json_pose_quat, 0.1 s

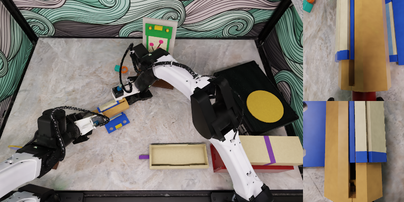R 371 74 38, -21 52 -83, 86 51 10, 24. L 285 224 47, 72 -26 -65, -69 -40 -61, 43. Camera 11 -5 708, 47 -1 -88, 0 -100 1
{"right": {"position": [0.371, 0.074, 0.038], "rotation": [0.228, -0.460, -0.837, -0.187], "gripper": 0.024}, "left": {"position": [0.285, 0.224, 0.047], "rotation": [0.120, -0.732, 0.536, -0.404], "gripper": 0.043}}

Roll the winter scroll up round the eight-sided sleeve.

{"right": {"position": [0.373, 0.076, 0.043], "rotation": [0.222, -0.456, -0.839, -0.195], "gripper": 0.000}, "left": {"position": [0.279, 0.226, 0.042], "rotation": [0.112, -0.739, 0.539, -0.389], "gripper": 0.044}}
